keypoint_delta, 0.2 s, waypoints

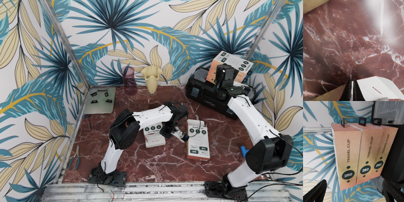R 402 548 583, 55 34 76, -20 94 -28, 89. L 91 810 371, 0 100 -5, -52 -5 -85, 2. Camera 883, 0 79 61, 100 0 0

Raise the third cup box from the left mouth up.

R500500500501496501500504498 L477452516536491463526494458
